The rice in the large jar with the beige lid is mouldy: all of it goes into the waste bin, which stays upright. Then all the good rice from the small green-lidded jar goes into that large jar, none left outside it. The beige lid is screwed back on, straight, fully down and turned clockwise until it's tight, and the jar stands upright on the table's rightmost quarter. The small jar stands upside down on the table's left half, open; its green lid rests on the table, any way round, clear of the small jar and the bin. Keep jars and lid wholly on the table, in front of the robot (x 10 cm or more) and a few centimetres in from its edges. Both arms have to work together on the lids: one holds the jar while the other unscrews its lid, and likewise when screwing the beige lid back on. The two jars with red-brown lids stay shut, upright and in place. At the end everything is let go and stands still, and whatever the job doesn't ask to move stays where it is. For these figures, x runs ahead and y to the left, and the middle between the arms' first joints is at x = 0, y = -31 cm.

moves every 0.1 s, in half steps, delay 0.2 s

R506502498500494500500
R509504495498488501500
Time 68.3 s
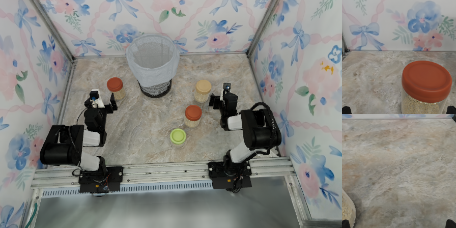C562 R569721399505542591600498496094 L414703384490509599599502510094

R518506485500474503500
R519508476504460505500
R504502468509446505500
R483490467517436504500
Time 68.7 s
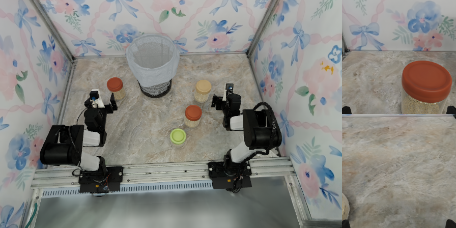C562 R573723397501543590600499500094 L414703384490509599599502510094

R450486471521430503500
R431486474523428502500
R420486479521428503500
R419484481518430503500
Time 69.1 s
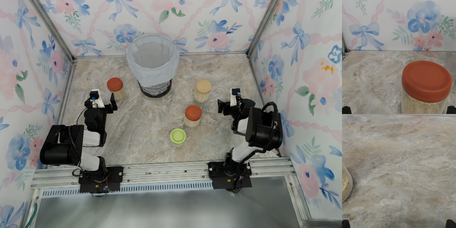C562 R575724393479540589598503522094 L414703384490509599599502510094

R434478487518432503500
R448472494517434504500
R460474499515436508500
R462482495512436511500
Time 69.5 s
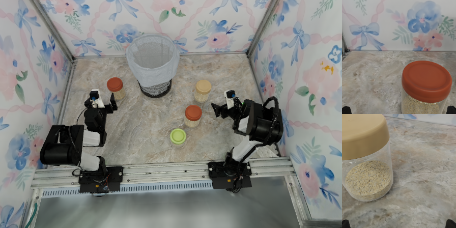C562 R565723391451533581586503551094 L414703384490509599599502510094

R464494494507438515500
R466498494506444516500
R471500493506452516500
R474500491506460516500
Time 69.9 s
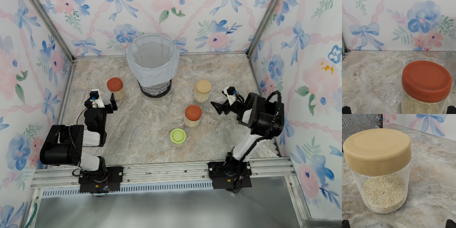C562 R562720394429525566568500573094 L414703384490509599599502510094

R478502492504464517500
R481500495504468517500
R485498494503476513500
R487498490502482512500
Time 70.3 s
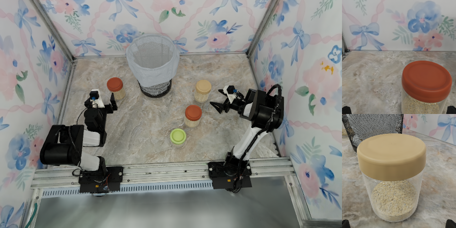C562 R559720396417519553554501584094 L414703384490509599599502510094

R490496488501486510500
R492498491499490508500
R494498492498492507500
R494498492498494507500
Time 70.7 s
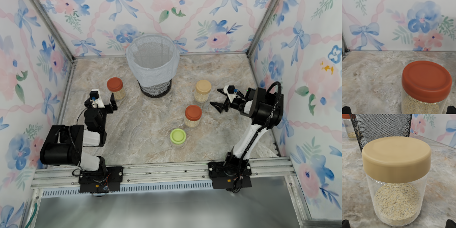C562 R558720396413516548548501588094 L414703384490509599599502510094

R496498495497496505500
hold
hold
hold
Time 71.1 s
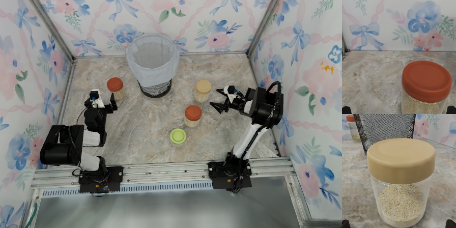C562 R557720395412514545546502589094 L414703384490509599599502510094

hold
hold
R492504506501500502500
R482506513
R462508524504500507500
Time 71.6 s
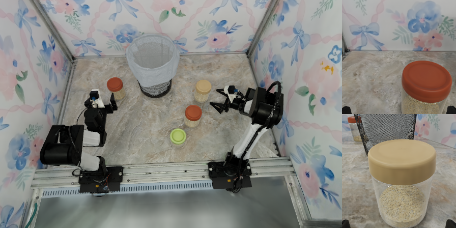C562 R557720395412513545546503589094 L414703384490509599599502510094

R445510531506500510500
R439506536506504510500
R442492543509508508500
R455476543512510505500
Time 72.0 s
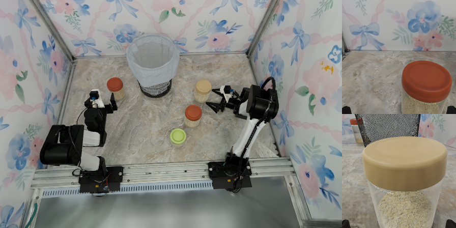C562 R551724397410510542542506590094 L414703384490509599599502510094

R464474541512512505500
R481478534510512502500
R492482525507512502500
R500486518506510501500
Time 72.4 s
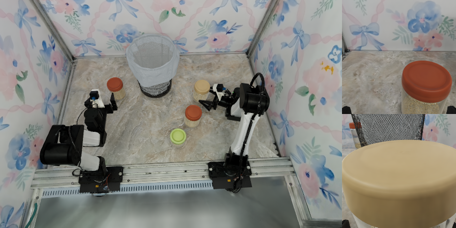C562 R542724402409506541541505591094 L414703384490509599599502510094

R503490516503510500500
R500492513503508500500
R501494510503508500500
R501494510503508500500
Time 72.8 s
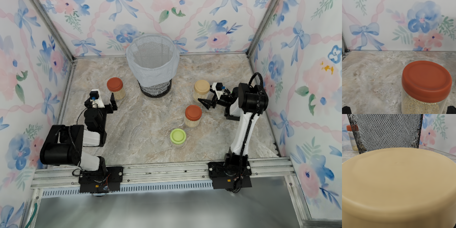C562 R542723403410505542543504590094 L414703384490509599599502510094

R502496509503506500500
R501498504500504500476
R501502502500502500476
R500502500500502500487
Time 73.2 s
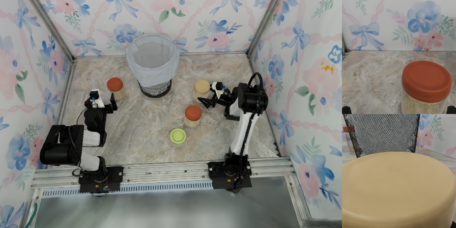C562 R542722404410504544545503590088 L414703384490509599599502510094

R500502500500500500488
R499502498500500500488
R499502498500500500488
R499494498
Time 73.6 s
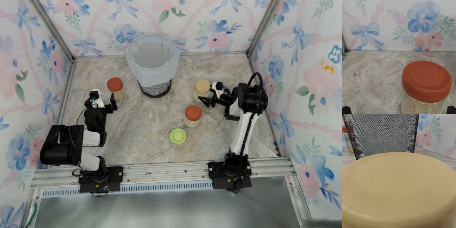C562 R542722404411504545545502589082 L414703384490509599599502510094

R500486497
R497456500502502499490 L510494499496504498500
R493428504503506497490 L518488500490510498500
R493424504505506496490 L518488500490510498500
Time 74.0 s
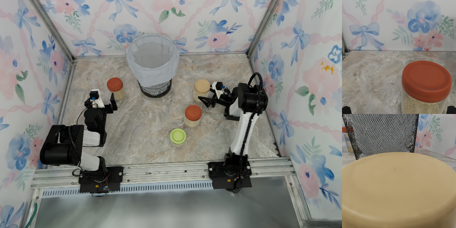C562 R542722404411504545545503589082 L414703384490509599599502510094

R488408507513510494490 L528484500486516496500
R485408507516514492490 L540490498476522494500
R481404505517518489490 L549486493471526493500
R487422506516514492490 L543492495476522494500
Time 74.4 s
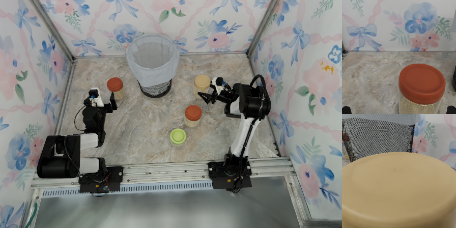C562 R540713405413505549549502587082 L416700384493512599600502507094

R484422500519518489490 L548506489470524492500
R479426494518522487490 L553516482462526492500
R471414487521526485490 L559496477461528491500
R481420493524518488490 L546488483474522493500
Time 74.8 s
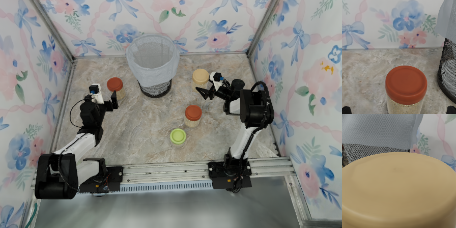C562 R537702405417505556556495583082 L421696383503520598600500497094

R481426487527522485490 L549492477470524492500
R476440478524526482490 L554500471461526491500
R473444471523526484490 L555490472464526491500
R462432461530524480490 L562468469464530491500
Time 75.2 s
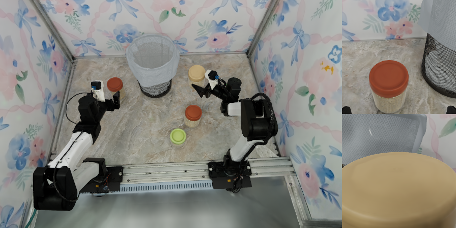C562 R531693403423506563562485577082 L427692380513531594599496488094

R465438461533530480490 L564468462458532491500
R480458473526526484490 L553480466464528491500
R479464468524526482490 L554482462458530491500
R478466464527528480490 L561486454453532490500
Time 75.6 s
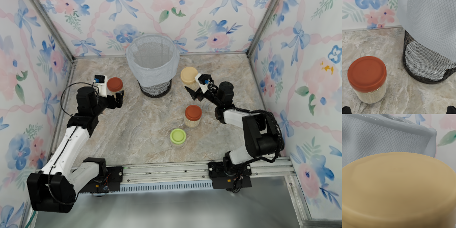C562 R522687395428506569566473570082 L434685378526543587597490476094

R467468452530530477490 L569470448449538488500
R457464445533528477490 L575454440450540487500
R464464454533532477490 L574460433447540487500
R471466459532536479490 L578470425443542488500
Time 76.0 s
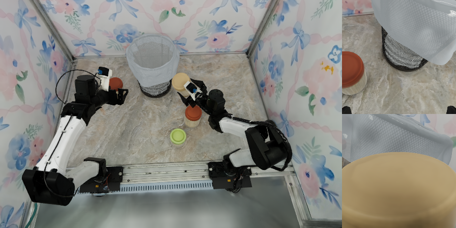C562 R513687386434508575567461563082 L442678375539556573592481466094

R471464462533536480490 L578480422441542489500
R471460462534534482490 L580482420443542491500
R469462466536534483490 L584486422444542492500
R464460470537534485490 L585490424447542492500
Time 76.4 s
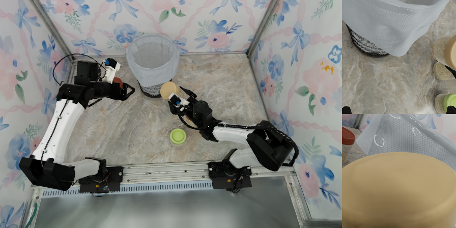C562 R502688376441509580564445553082 L453670369553567551584467456094

R463452471536534490490 L570494434454534494500
R464438475537532498490 L551500442462526495500
R477426488532528507490 L530498454472518497500
R485430492529526510490 L517496465482512497500
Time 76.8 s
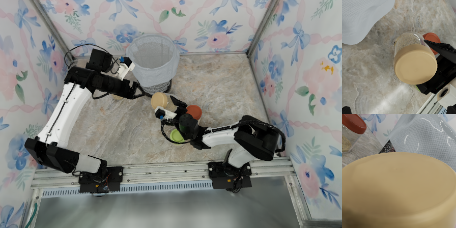C562 R492694367449510586556428541082 L465668363562574525574455450094

R491438492525524511490 L512494474487510497500
R487446487520518512490 L510494478492508496500
R487450487516514510490 L510494481495508497500
R491450492515512511490 L511494483495508497500
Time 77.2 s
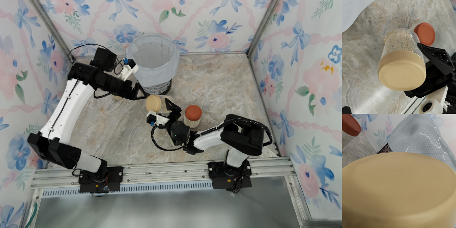C562 R488692363457503590555422529082 L467668360562576518573452452094

R493448498512510514490 L511494483495508497500
R495454497510508512490 L508494485496506495500
R493458495510508512490 L504496492
R488462492509506511490 L502500496
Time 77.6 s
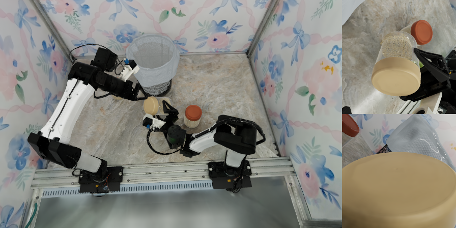C562 R486692361461500592555420523082 L468668358563576515571450451094

R487466490509506511490
R489464493509504511490
R493460498507504512490
R497458503506504513490
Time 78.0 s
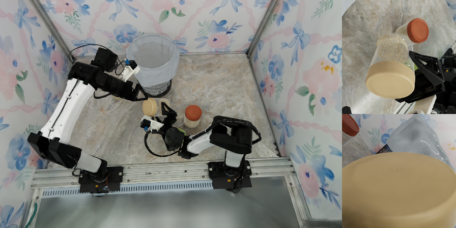C562 R484692360463498593554418520082 L468667357565575513570449450094

R497458503506502513490
R496460501506500513490
R496460501506500513490
R496464501505500512490
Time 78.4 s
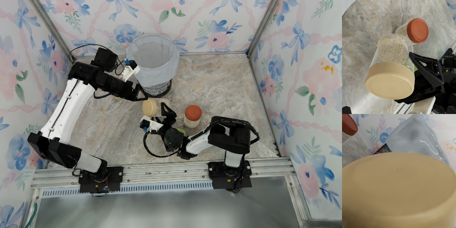C562 R484692359465498594554418518082 L468667357565575513570449450094

R498474501503500510490
R500484500502500506490
R502490499
R502494499
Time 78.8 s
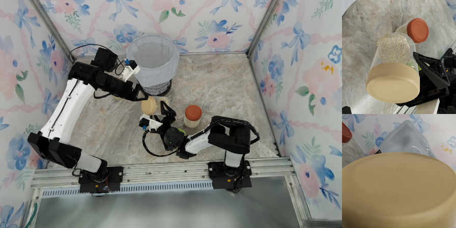C562 R484688360465494593558420517082 L468667357565575513570449450094

R500496500
R500496500
R500496500
hold
hold
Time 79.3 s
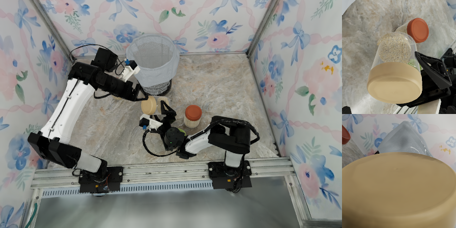C562 R484688360465493594559421516082 L468668357565575513570449450094

hold
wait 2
L505506503
L511514507500502497500
L524530514501502494500
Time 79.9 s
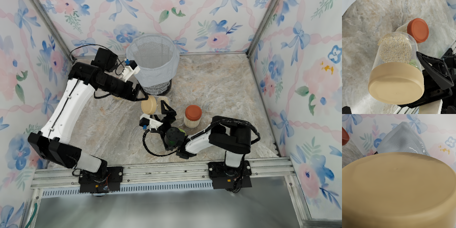C562 R484687360465493593559421516082 L469668358565575513570449450094

L538540518501504492500
L548540517502502490500
L549534519505502491500
L538530505504500492500
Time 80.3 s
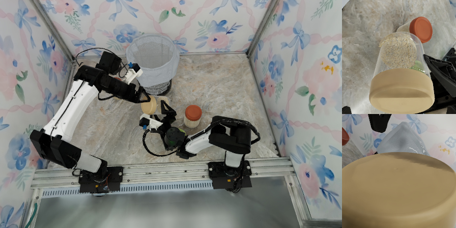C562 R484687360465493593559421516082 L471674359565575512569448450094

L525526492505498493500
L513522481503498495500
L504510476505496496500
L503500487506496498500
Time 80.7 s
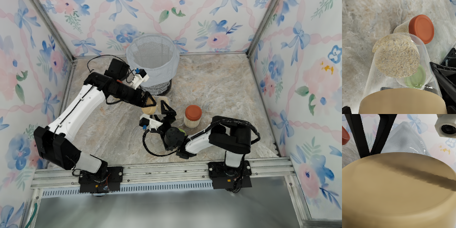C562 R484687360465493594559421516082 L476682358567574510567446449094

L502496496506496498500
L503496503
L501498504
L500498503
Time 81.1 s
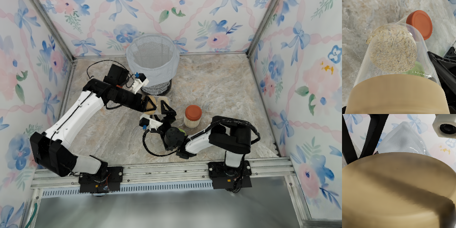C562 R484687360465493594559421516082 L476683355568572512566446449094

L501496502
hold
hold
L498500501498500501480
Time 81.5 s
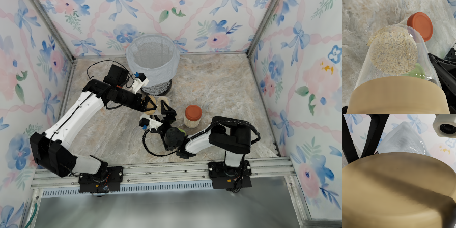C562 R484687360465493594559421516082 L476683355568572513567446449094

L498500501498500501480
L502500499500502500488
L502500499499502498488
L500500500499502498489
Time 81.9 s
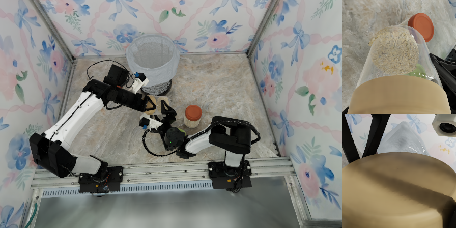C562 R484687360465493594559421516082 L476682355568572514567447449086

L502498499496500498490
L502500499492496496490
L502498499482488491490
L502498499471480487490
L505498496462474482490
L505500496455470478490
L505500496453468474490
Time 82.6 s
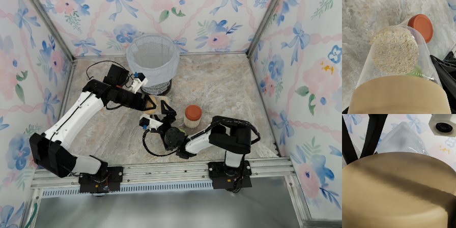C562 R484687360465493594560421516082 L476682355569572513569442455086

L506500495451466476490
L506500498451466476490
L505498496451466476490
L505498496451464476490
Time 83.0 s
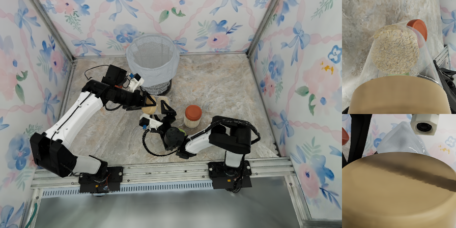C562 R484687360466493594559421516082 L477682355573567510568429480086

L503496495451464476490
L503496495451464476490
L503496495451464476490
L505494496451464476490
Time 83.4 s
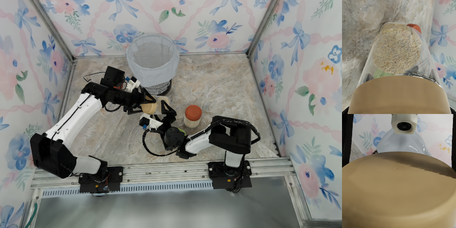C562 R484687360466494594559421516082 L477682356578561510561421507086

L503494495451466476490
L501492494450466474490
L498490494451466473490
L494488492451466473490
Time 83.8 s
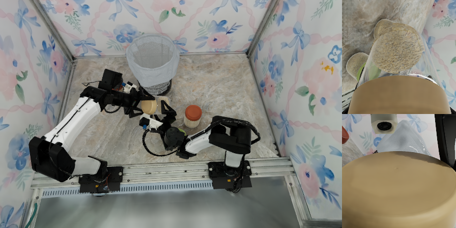C562 R484687360466494594559421516082 L477682356582556512549420535086

L492486491453466474490
R504500502 L489482491455468478490
R506500501 L487480490459472479490
R506502501 L481478493467480483490
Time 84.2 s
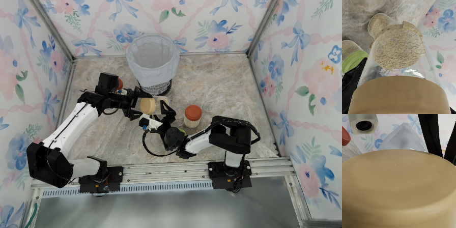C562 R483687359465493593559421517082 L476681355586549516532425558086

R504504502 L474476493478488487490
R503504500 L472480500485494492490
R503504500 L472482507492496496490
R503504500 L479480510
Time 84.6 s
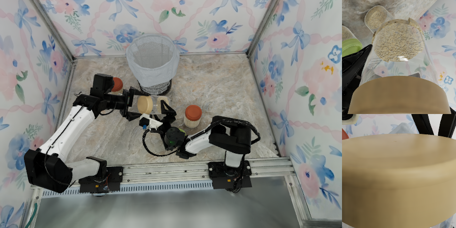C562 R484687360465493593560421516082 L473678354587545518521433571086

R502504499 L486482509
L486486509
L486486509
L485486510
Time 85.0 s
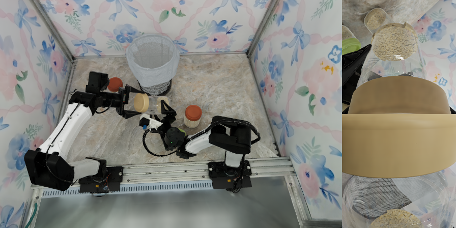C562 R484687360465493593559421516082 L469676356587546518519435573086

L488486507
L494488505
L498490501
L500492500
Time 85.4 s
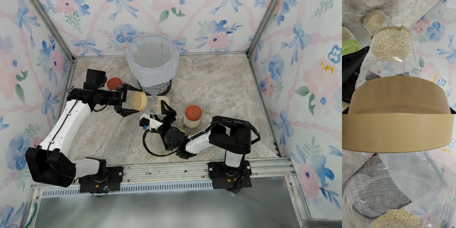C562 R484687360465493593559421516082 L467675358587546518519435574086

L498492501
L498492501
L498492501
L498494501
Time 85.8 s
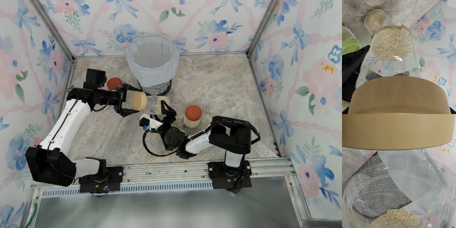C562 R484687360465493593559421516082 L467675358587545518519435573086

hold
hold
hold
hold
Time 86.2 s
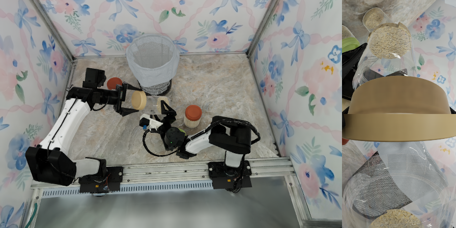C562 R484687360465493593559421516082 L467674358588545517519434573086

R499484508497502497490 L490502501501498502490
R499468514498506494490 L480504498501498504490
R502438524495512491490 L464508494501496510490
R504416533494516492490 L454510486500496516490
R506408539493518488490 L449514483498498517490
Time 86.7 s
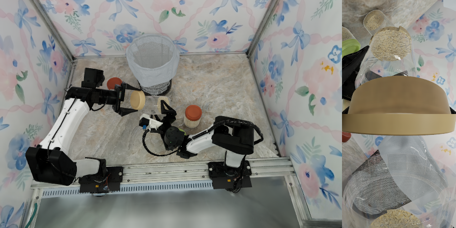C562 R484686360465495594556419517082 L465674358587545519519434573086

R515418542490520482490 L450522474497500521490
R516432544488520476490 L450532471494500524490
R517438543487518475490 L453540466491502526490
R515458534489514478490 L463536471492502522490
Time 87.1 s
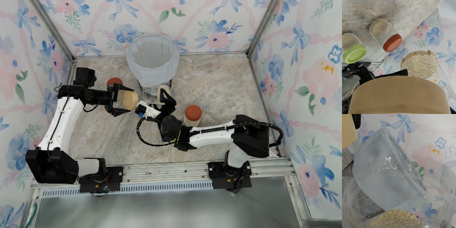C562 R484669364473498596556419514082 L457674357584550521520435573086

R518454537489514481490 L467542470492504525490
R519450544489516481490 L470548468489506527490
R519432554487518482490 L467556467487508532490
R516446541493516488490 L473548473489506525490
